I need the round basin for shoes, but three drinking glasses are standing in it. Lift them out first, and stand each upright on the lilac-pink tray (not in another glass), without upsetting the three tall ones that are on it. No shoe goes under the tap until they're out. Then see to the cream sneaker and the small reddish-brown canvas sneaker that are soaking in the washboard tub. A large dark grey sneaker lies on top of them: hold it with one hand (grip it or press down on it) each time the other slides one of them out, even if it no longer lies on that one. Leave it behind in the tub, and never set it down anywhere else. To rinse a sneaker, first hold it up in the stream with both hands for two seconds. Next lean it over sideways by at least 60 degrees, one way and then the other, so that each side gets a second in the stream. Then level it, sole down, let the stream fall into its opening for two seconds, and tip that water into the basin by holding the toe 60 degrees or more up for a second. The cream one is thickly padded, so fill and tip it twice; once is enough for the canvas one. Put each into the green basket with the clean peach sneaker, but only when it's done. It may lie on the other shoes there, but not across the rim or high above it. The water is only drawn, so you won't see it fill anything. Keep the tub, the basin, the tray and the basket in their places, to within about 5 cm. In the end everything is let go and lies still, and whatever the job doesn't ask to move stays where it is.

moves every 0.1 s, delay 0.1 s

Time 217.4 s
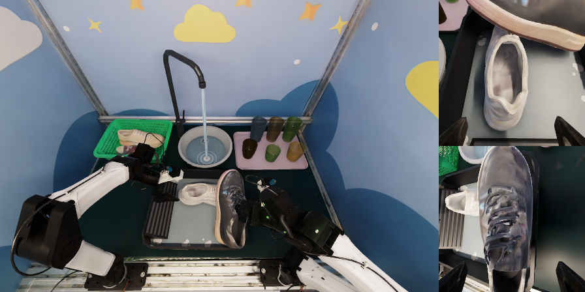C550 R525659309461579547590544501096 L463668331577563497498499400092

R483511517505502503500 L519528510502496500500
R485506516506502504500 L515523512503496501500
R486503515506502504500 L512521512503496501500
R486505513505501503500 L512521509502496502500
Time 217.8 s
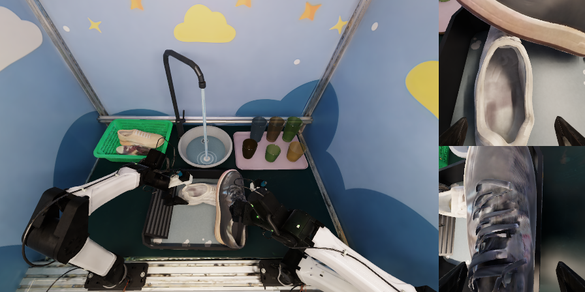C550 R522665312462579549590543501096 L470674333579562498498499400092

R488505511504501503500 L509521507502496502500
R490503510503501503500 L507519506502496503500
R492500508503501503500 L504516506502496503500
R493502507 L503515506501497503500
